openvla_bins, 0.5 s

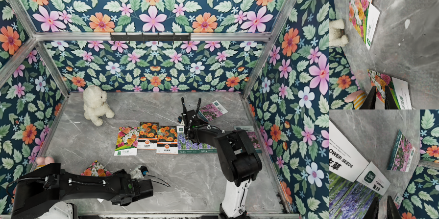R 194 92 990, 39 -6 92, 39 -89 -23, 15. L -198 287 824, -33 -9 94, 34 91 21, 15. Camera 885, 0 -63 -77

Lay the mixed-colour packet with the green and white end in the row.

120 97 157 130 160 158 41 127 155 114 122 105 99 40
